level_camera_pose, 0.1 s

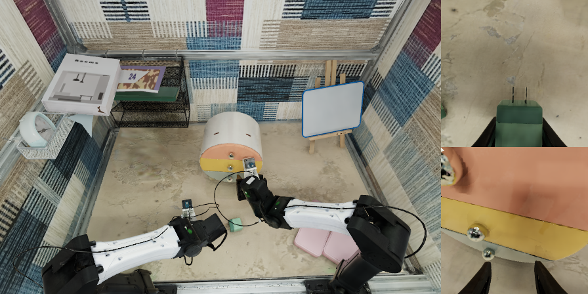R 92 752 476, -19 42 89, 98 -2 21, 49. L -97 822 292, -12 87 47, 98 3 20, 41. Camera 885, 0 77 63, 100 0 0
R523688369481542589598498521049 L476706323488587547598503520041

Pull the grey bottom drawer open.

R520692366484546588598497519049 L475705326496586552600507495031
